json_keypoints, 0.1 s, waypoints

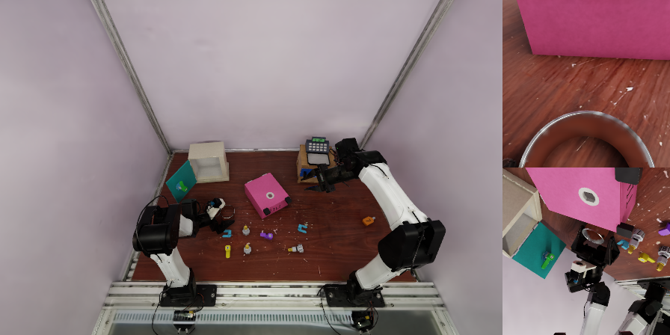R 330 -140 247, 14 74 -66, -84 -26 -47, 30. L 322 189 25, 47 -79 -40, -85 -52 3, 94. Camera -112 59 873, 64 1 -77, 0 -100 -2
{"right": {"points": [312.6, -228.4, 326.1, 350.6, -133.3, 258.7, 308.6, -146.3, 235.1]}, "left": {"points": [265.3, 283.6, 72.1, 273.1, 159.0, 26.3, 370.6, 218.8, 23.1]}}

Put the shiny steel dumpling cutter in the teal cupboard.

{"right": {"points": [313.9, -229.0, 325.5, 350.9, -133.5, 258.1, 308.9, -146.7, 234.8]}, "left": {"points": [266.7, 284.0, 72.0, 276.0, 160.3, 23.6, 373.6, 222.1, 22.3]}}
